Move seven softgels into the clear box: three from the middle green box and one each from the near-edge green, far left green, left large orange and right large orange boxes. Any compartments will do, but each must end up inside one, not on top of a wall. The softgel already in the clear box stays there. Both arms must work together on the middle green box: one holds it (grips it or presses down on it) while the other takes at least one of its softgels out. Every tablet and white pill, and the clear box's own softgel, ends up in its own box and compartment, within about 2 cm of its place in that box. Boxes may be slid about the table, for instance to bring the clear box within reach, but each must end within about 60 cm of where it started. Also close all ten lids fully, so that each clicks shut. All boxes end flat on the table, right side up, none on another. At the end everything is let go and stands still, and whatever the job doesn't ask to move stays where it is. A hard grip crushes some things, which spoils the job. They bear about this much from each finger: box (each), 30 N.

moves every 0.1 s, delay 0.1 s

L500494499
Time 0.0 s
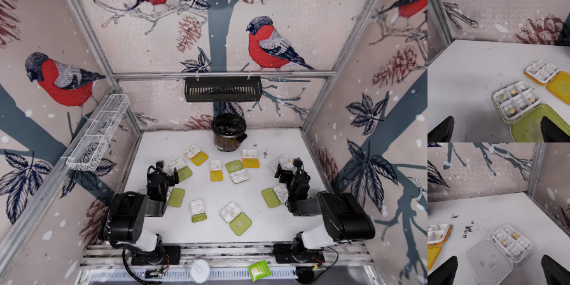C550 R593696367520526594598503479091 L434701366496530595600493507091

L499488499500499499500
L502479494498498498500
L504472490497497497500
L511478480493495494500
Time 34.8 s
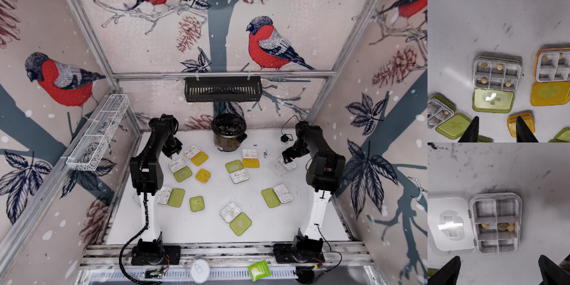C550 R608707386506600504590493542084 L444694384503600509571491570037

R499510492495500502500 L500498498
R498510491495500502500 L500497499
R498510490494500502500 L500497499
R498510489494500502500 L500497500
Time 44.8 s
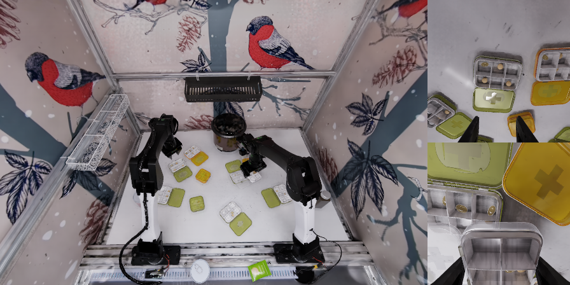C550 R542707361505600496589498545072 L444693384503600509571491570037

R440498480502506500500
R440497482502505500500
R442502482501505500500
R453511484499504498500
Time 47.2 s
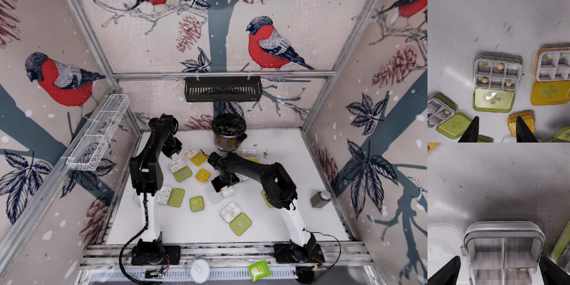C550 R511718349504600497590498544084 L444693384503600509571491570037

hold
R499495502
R499491502502500501500
R499482503504500502500
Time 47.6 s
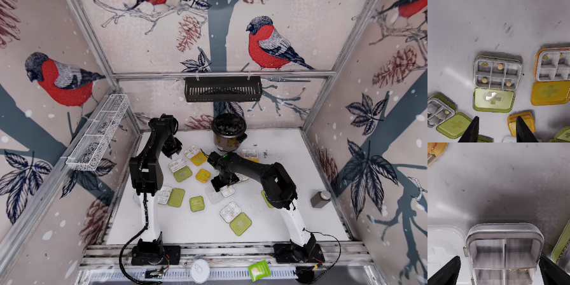C550 R510717350503600498590498544084 L444693384503600509571491570037

R499474502505500504500
R499470503506500504500
R499466503506500505500
R499471503505499504500
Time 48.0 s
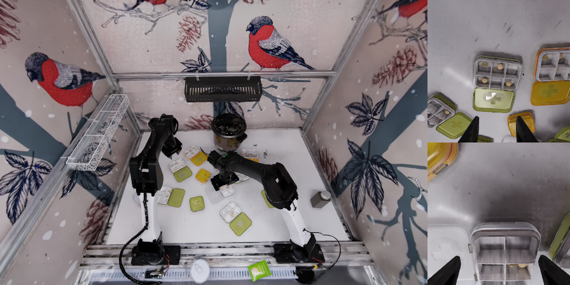C550 R510714350501600500590499544084 L444693384503600509571491570037

R500478501504499503500
R501483501503499502500
R502484500502499502500
R502484500502499502500
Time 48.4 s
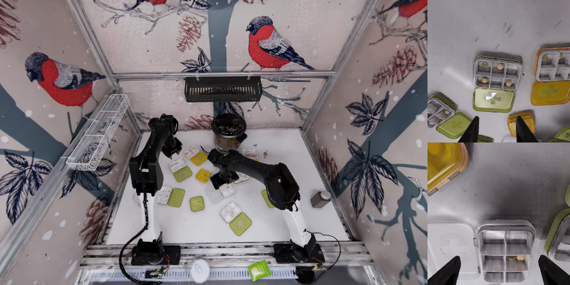C550 R509713350500600502590499544084 L444693384503600509571491570037

R502484500502500502500
R502486500
R502491499
R503498499
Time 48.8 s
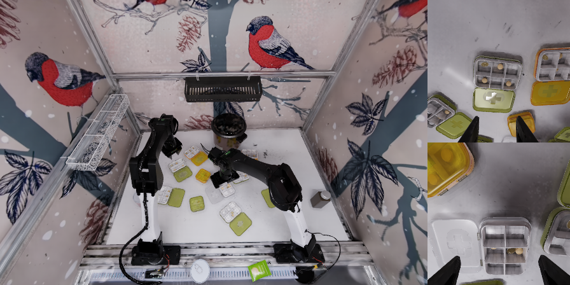C550 R509708351497600504590501544084 L444693384503600509571491570037

R503503499
R502504499
R502504499
R502504499
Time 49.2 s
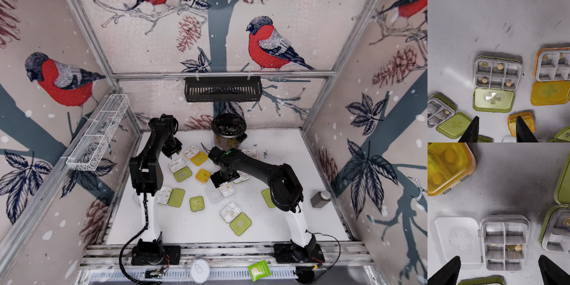C550 R509708350498600504590500544084 L444693384503600509571491570037

R502503500
R501503500
R500502500
R500502500
R500502500
R500502500
R500502500
R500502500
R500502500
R500502500
R500502500
hold
R501497499
R502492499
R511489498500503500460
R520486497501506500460
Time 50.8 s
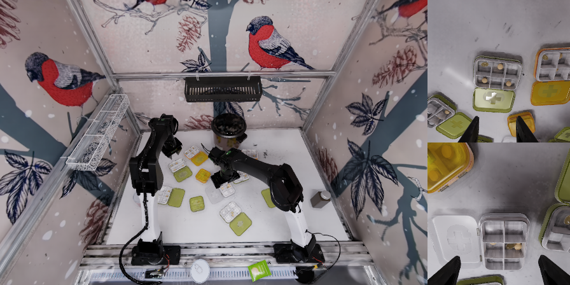C550 R510708350499600503590500544065 L444693384503600509571491570037

R538486494501510500460
R551483494503514502475
R565482495504518503485
R573484496506521504500
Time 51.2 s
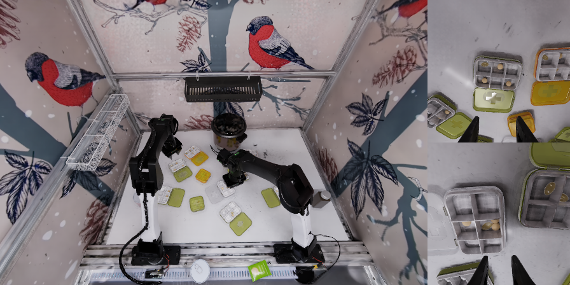C550 R527708345502600499594498534021 L444693384503600509571491570037

R572487496506521504500
R567489496506519503500
R551493499506515503500
R539497501506512503500
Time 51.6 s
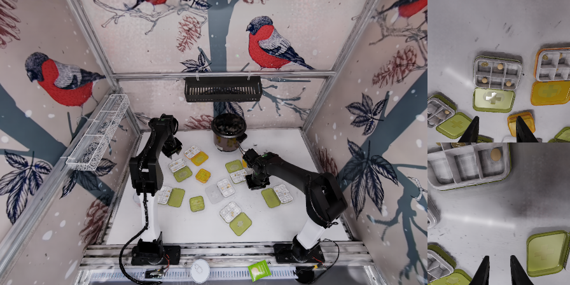C550 R552706341502600499599498512021 L444693384503600509571491570037

R524507503505508502500
R514514504505505502500
R504514506505502502500
R500511508506501502500
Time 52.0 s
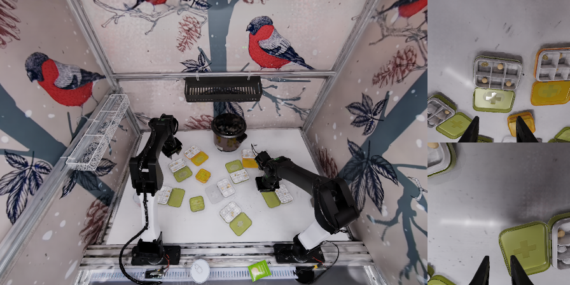C550 R559711339502600499600498505021 L444693384503600509571491570037

R497504511506500502500
R498500510505500502500
R498498508504501501500
R499499506503501501500
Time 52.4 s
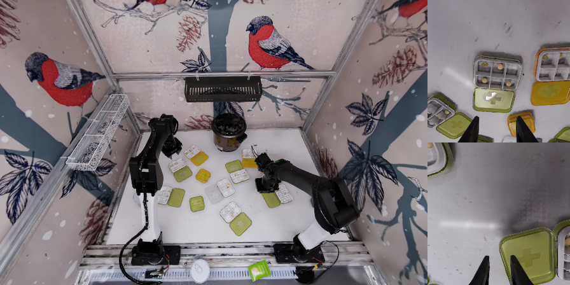C550 R558712341500600502600499505021 L444693384503600509571491570037

R499499505
R500499504
R500499503
R500499502
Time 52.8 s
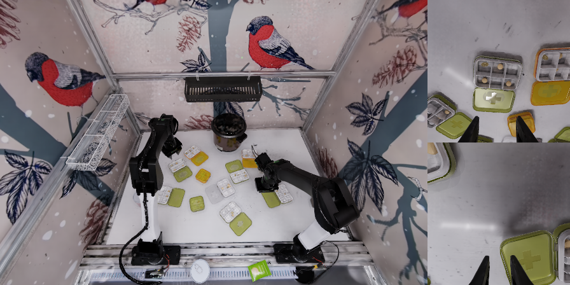C550 R558712342500600503600500505021 L444693384503600509571491570037

R500498501
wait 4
R501498498500499500500
R502498496500497500500
R503500495499497499500
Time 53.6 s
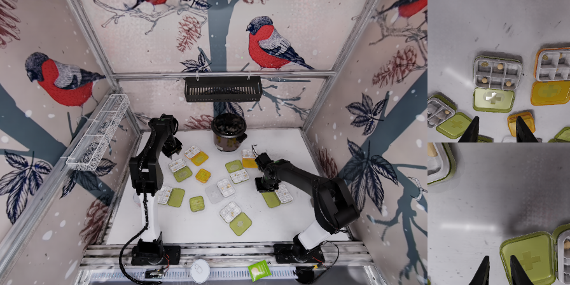C550 R558712342500600504600500505021 L444693384503600509571491570037

R503503495498497499500
R502508497496498498500
R501512497494498498500
R501514497494498498500
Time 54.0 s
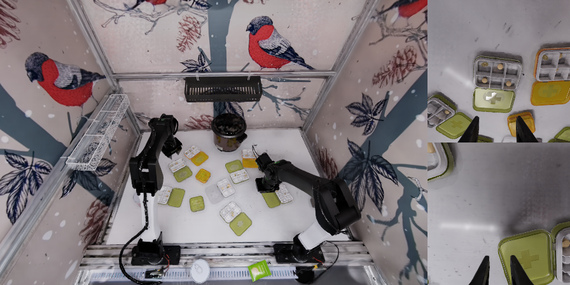C550 R559712341500600503600499505021 L444693384503600509571491570037

R500515498493498498500
R499513500494498498500
R499512500495498498500
R498509502496498499500
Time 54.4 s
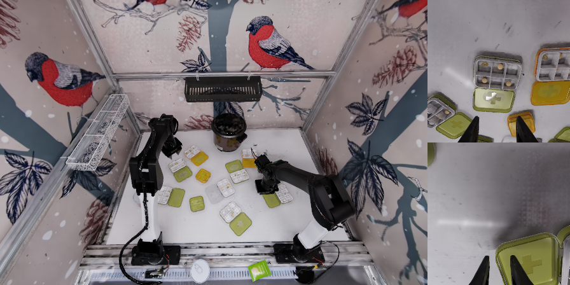C550 R560717340503600497600497506021 L444693384503600509571491570037

R497506504497498499500
R497504504
R497503504
R498502503
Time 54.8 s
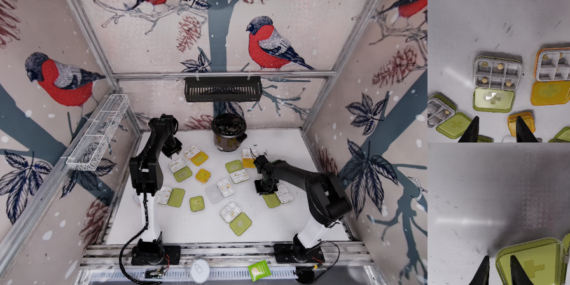C550 R559718340503600496600497506021 L444693384503600509571491570037

R498502503
R498502502
R499502501
hold
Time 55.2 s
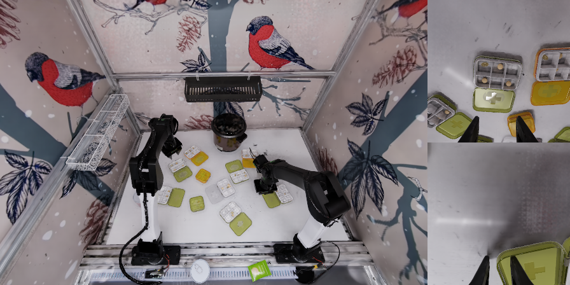C550 R559718341504600496600497507021 L444693384503600509571491570037

hold
hold
R500500498
hold
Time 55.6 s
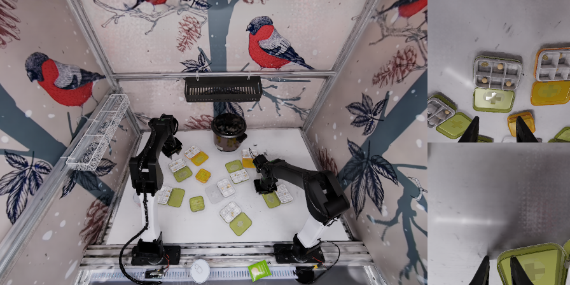C550 R559718341504600495600497507021 L444693384503600509571491570037

hold
hold
hold
hold
R500500500500500501485
